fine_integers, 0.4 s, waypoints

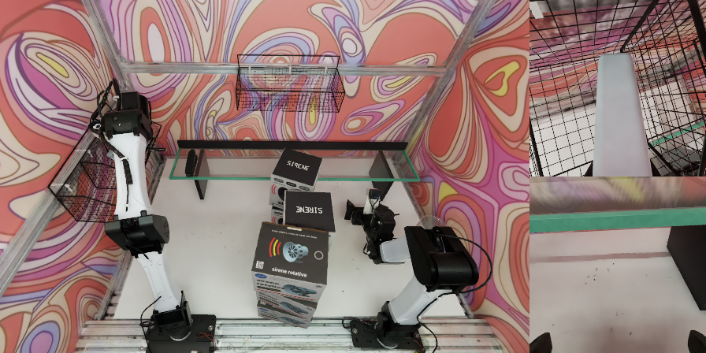R 415 -299 90, 96 0 -29, -1 -100 -4, 92. L 389 478 340, 32 56 -76, 94 -26 20, 24. Camera -155 54 881, 66 2 -75, 3 -100 0
41520,-29887,9023,-24999,512,-18634,9240,38916,47823,34008,-21171,-17320,-9381,2444

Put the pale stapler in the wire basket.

41521,-29887,9026,-24998,512,-18636,9240,39316,47835,31408,-21707,-17605,-8399,1970
